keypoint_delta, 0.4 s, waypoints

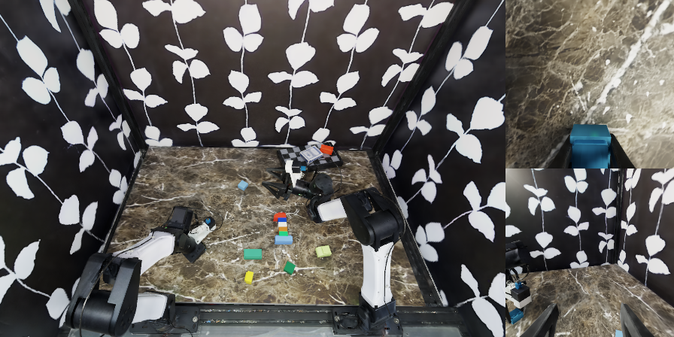R 62 685 527, -95 -16 26, 26 2 97, 59. L -182 880 349, 23 94 24, 73 0 -68, 31. Camera 898, 1 77 64, 100 -1 0

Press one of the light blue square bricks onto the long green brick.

R500500500499500496501500505 L503483494477502509523503468
